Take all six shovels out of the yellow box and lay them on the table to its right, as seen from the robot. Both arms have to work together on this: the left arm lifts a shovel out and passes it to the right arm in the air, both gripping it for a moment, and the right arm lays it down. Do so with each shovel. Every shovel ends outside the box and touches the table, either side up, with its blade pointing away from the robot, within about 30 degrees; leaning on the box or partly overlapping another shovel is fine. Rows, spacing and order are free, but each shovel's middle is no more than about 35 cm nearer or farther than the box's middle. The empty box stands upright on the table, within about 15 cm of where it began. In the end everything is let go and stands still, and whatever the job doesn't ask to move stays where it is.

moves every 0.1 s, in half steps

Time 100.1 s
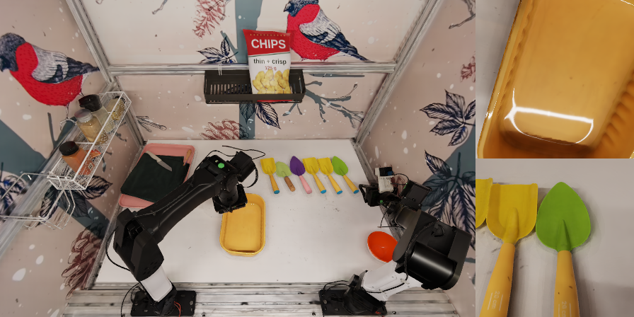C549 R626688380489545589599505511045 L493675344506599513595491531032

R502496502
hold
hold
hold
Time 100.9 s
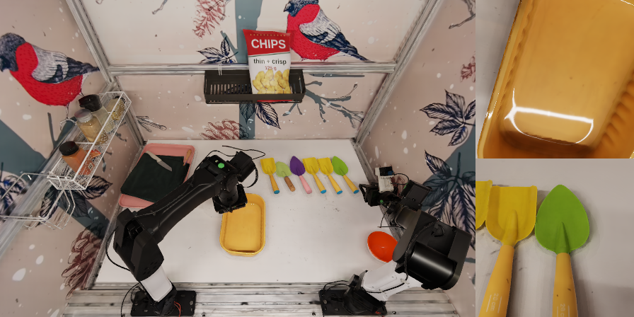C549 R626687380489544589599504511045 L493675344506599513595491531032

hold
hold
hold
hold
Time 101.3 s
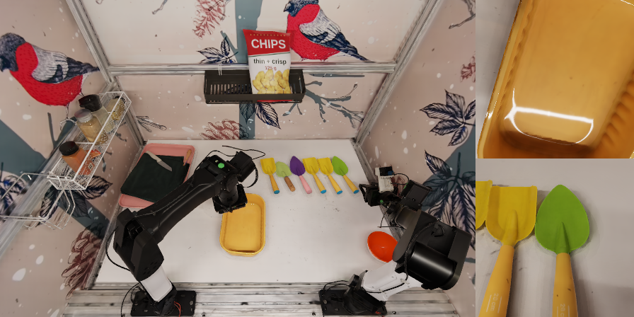C549 R626687380489544589599504511045 L493675344506599513595491531032

hold
hold
hold
hold
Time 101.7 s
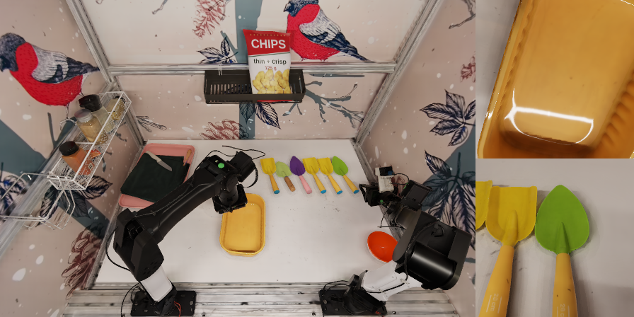C549 R626687380489544589599504511045 L493675344506599513595491531032

done
